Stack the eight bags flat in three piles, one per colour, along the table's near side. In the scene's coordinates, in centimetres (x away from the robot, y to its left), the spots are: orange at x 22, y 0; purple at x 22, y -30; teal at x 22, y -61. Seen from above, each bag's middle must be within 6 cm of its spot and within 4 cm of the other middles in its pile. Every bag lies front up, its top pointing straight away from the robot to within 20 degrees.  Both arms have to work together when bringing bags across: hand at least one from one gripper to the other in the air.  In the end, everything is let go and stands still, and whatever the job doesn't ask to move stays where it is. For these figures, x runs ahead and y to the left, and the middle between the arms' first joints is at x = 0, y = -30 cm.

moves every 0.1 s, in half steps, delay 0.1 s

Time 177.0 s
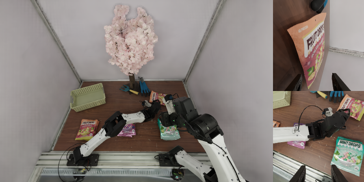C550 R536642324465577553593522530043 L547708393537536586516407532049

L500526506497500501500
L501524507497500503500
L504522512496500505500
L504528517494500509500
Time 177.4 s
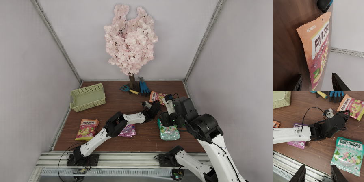C550 R536642324465577553593522530043 L547711394537536586515407532049

L503532525494500510500
L501534530493500512500
L501526539494500509500
L503518542496502505500
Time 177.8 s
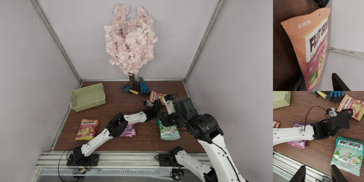C550 R536642324465577553593522530043 L551711397537535586514406532049

L502516533496502505500
L500512522498504506500
L497512512498504506460
L496510505498504506460
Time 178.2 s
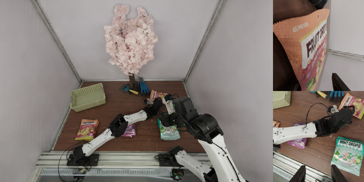C550 R536642324465577553593522530043 L552711402536534587513406532040

L496506505498504506469
L498498506499504504488
L497492507499504504491
L498488506499504502491
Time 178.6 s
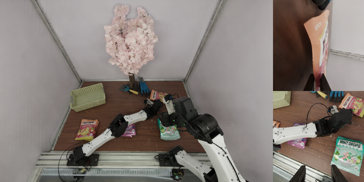C550 R536642324465577553593522530043 L552712402536535586514406532011

L498474506499504502491
L497460503
L494438500
L493418497
L492410493
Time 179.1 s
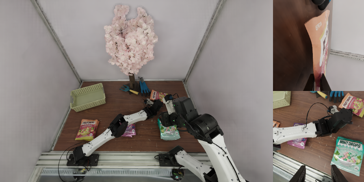C550 R536642324465577553593522530043 L551712402536536586515407533010

L493402491
L496406494504504495491
L501410498505504493491
L504416500506504491491
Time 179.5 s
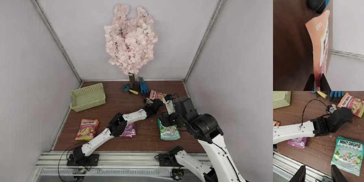C550 R536642324465577553593522530043 L550710400534540585519409536010

L506422500506504491491
L506420500506504490491
L507418503509504489491
L506420502508502490491
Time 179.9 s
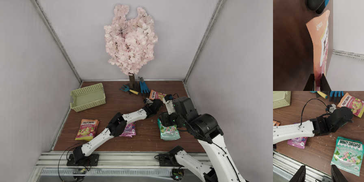C550 R536642324465577553593522530043 L550709400535541584520409536010

L505432504508502490491
L503458503505500493491
L504488501
L499512502
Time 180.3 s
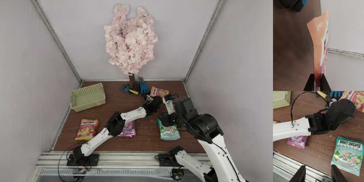C550 R536642324465577553593522530043 L550698400537536585515407533010

L499516502
L500516500
L500516500
L500516500
L499516502
L500514500
L500514500
L500514500
L500514500
L500514500
L500514500
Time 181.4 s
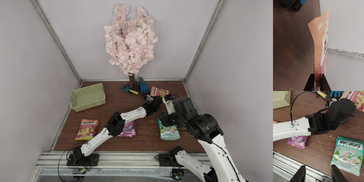C550 R536642324465577553593522530043 L551698400538536586515407532010

L500508500
hold
hold
hold
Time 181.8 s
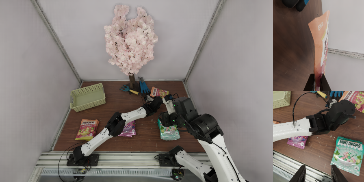C550 R536642324465577553593522530043 L551700400537536585516407533010

hold
hold
hold
hold
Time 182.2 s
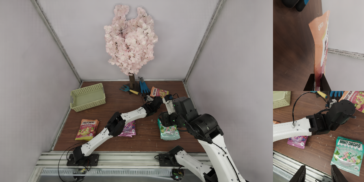C550 R536642324465577553593522530043 L551700400537537585516407533010

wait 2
L500476496497506501491
L499454491495512502491
L495430470488532508491
L486398454482550512491
L465368426478568513491
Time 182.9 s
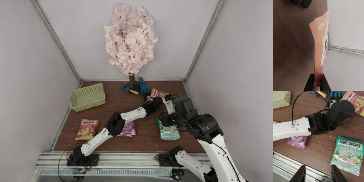C550 R536642324465577553593522530043 L550702397541544580524410538010

L453348408478580511491
L438362387481586510491
L433388372485590511491
R490486504496500505540 L424420362488590514491
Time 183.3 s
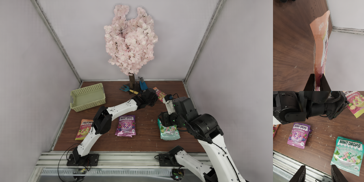C550 R536642324465577553593522530043 L541681386561555557541417537010

R478472511494500510540 L417436359490590513491
R450482527485500531523 L402442363496588511491
R428498540478500549500 L388442371500588506491
R412518548472498569500 L375446383504586500491
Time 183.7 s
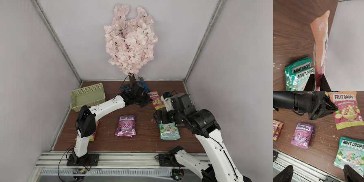C550 R533641326461578548591528529085 L527672370573563527559422522010

R398522556473494584500 L367454391507584494491
R397504558473490595500 L364468400506578490491
R399482558477488601500 L363478406506574485491
R412458548481484596500 L369484413505566476491
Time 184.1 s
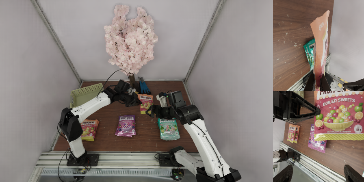C550 R522651335436569534576563516085 L506666360578563504563422499010

R425452537484478588500 L371486418506560470491
R445450525488478573500 L388482425503550465491
R460456514489478560500 L403476431503542460491
R473458504496482542500 L428472437503532460491
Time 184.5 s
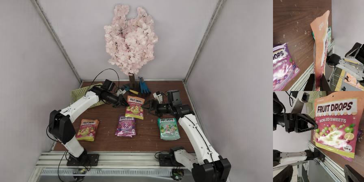C550 R513651341413544523546588508085 L484666356582557490555418484010

R481462499502486527500 L447470440500526461491
R488470497505492515500 L472466446499520470491
R493478497504494510500 L491466453497516475491
R494484498501496507500 L500468457494512478491
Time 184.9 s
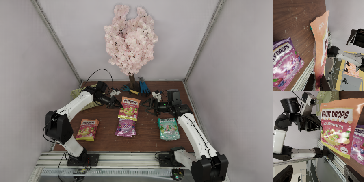C550 R510648342407533518535593509085 L475666354586549486545414477010

R494488498502496505500 L501472460492510482491
R496490499 L500472461490508483491
R498494499 L500474461489508485491
R498496499 L500476468491506485491
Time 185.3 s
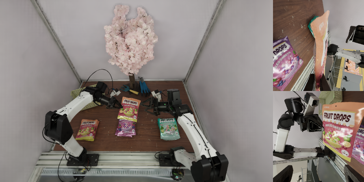C550 R510647341406531517533594510085 L475665352587547484542413475010

L502480479492504488491
L503488488493502491491
L501494496496500494491
hold
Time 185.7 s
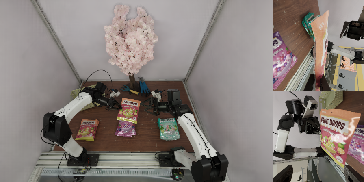C550 R510647341406530517532594510085 L476662348589542480537410477010

hold
hold
hold
hold
hold
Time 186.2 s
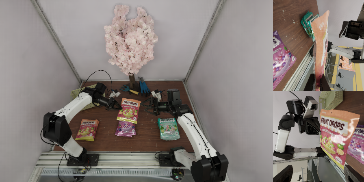C550 R510647341406530517532594510085 L476662348589541480536409478010

hold
hold
hold
hold
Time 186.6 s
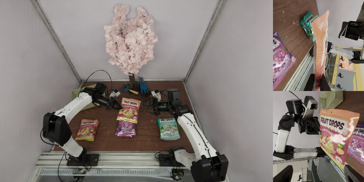C550 R510647341406530517532594510085 L476662348589541480536409478010

R501518503501500513500
R499538504502498527500
R501568503503496540500
R504570506508494551500
R501550509517494550500
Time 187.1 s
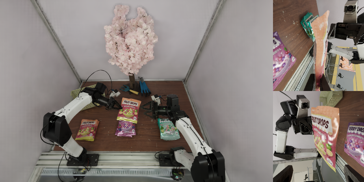C550 R510659341404521516522597504085 L476662348589541480536409478010

R497534512524492548500
R487524506523494539500
R479518498520494530500
R463502490519496523500
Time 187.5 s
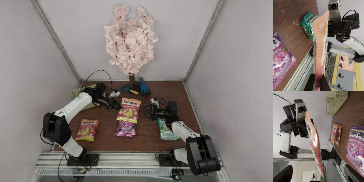C550 R509667345401506516507600504085 L476662348589541480536409478010

R451482489522498515500
R448466496522502511500
R456470508516506509500
R465482516507510505474
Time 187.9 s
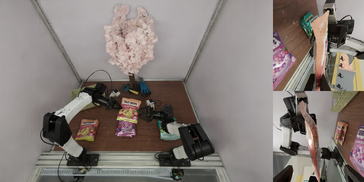C550 R501668343400499510500599511085 L476662348589541480536409478010

R473490519503510503474
R485492516501510503461
R494496515502508501474
R499498513502508501486
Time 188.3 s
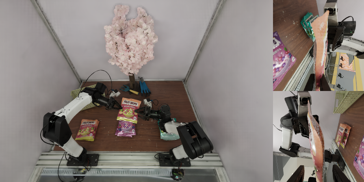C550 R497666344401497511499599512042 L476662348589541480536409478010

R498500510502506501500
R499500508
R499500508
R500500506502504501466
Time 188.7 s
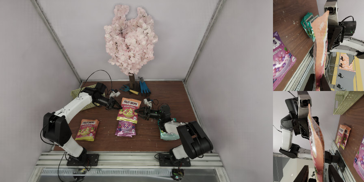C550 R497666344401497512499599512034 L476662348589541480536410478010

R499500504502502501466
R499498502502502501486
R499496502502502501489 L501504498499502502493
R499496502502502501489 L501504498499502502493
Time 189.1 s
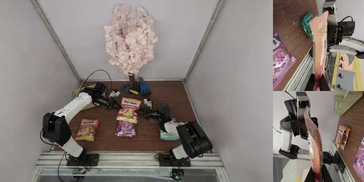C550 R497667345401498513499599512012 L475662349589540481536409478008

R502496501502502501489 L501502498499502502493
R502496501
R502496501
R502496501
R502496501
L501504503
L501504503
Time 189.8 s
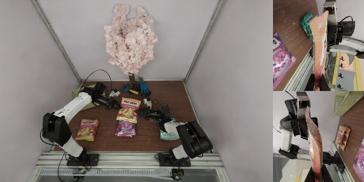C550 R497666345401497513499599513012 L475661349589541481536410477008

L501506503
L501506503
L501506503
L499506502
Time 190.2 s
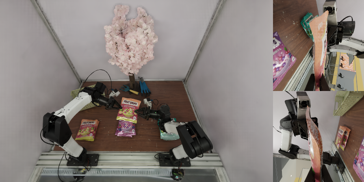C550 R497666345401497513499599513011 L475661349589541480536410477008

L499504502
L500504500
hold
hold
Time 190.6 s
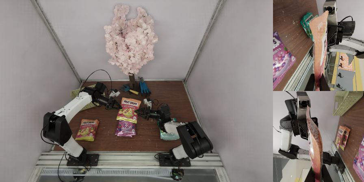C550 R497666345401497514499599513011 L475662349589540480536409478008

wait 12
L499502502502500501528
L499502502502500501528
L500500500500500500521
R498500495 L501492498
R498502495 L503490497
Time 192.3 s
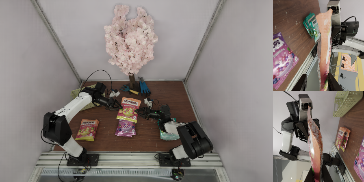C550 R497666345401497515499599512012 L475663349588543481538411476035

R498502495 L503490497
R500502496 L492486499497500497512
R499502497 L480482501497500497512
L456468508498500495506
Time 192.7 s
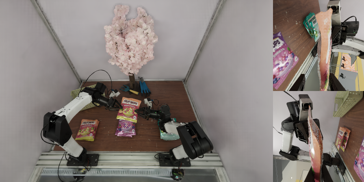C550 R497666345401497515499599512012 L475663349588543480538411476043

L433458516
R475506498501496498490 L410456498507496514500
R449510499500494496490 L398458470517492533500
R411520496497490490490 L399464440527486556500
